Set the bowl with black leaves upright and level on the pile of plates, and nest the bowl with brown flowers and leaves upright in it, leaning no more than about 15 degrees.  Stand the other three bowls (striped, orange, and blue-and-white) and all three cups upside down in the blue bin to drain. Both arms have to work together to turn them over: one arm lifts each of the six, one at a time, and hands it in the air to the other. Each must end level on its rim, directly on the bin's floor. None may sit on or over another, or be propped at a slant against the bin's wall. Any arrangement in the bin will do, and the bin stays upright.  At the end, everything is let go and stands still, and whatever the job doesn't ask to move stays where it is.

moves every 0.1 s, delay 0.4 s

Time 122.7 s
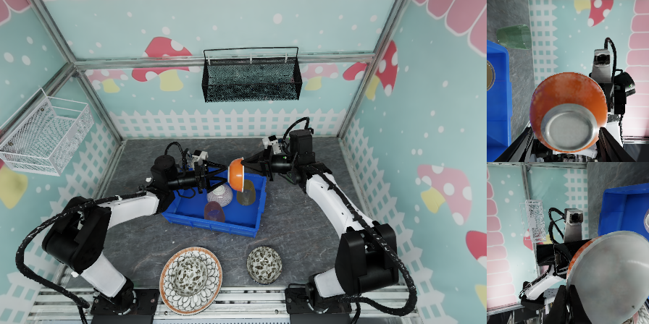C551 R497648366405521524521598496004 L484662367598505521505400498064

R499500499 L501500499
R498500499500499500497 L502500498
R497500498 L503500497
R497500498 L503500497499501500500
R497500498 L502501497
R497500498500498500497 L502501498
R496500497 L501500498
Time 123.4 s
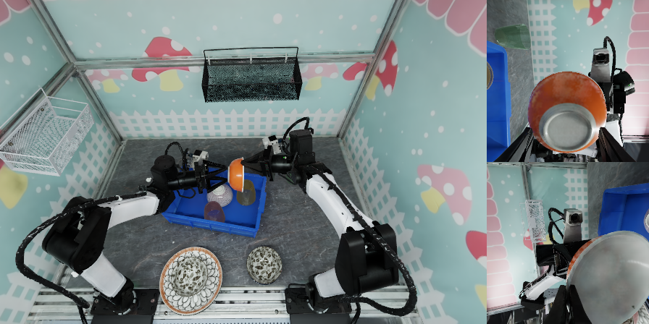C551 R497648366405521524521598496004 L484662367598504520505400498064

R495500497
R495499497 L500500500500499501490
R495500497 L499500500500499501490
R496500498 L499501500500499501494
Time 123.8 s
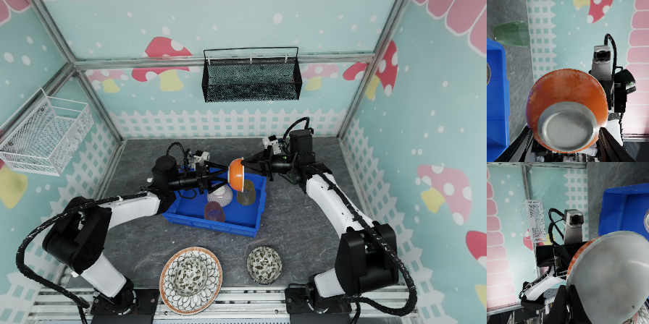C551 R497648366405521524521598496004 L485662366598504519505400498064

R496499498
R496499498
R497499498
R497499499 L499500500500500500483
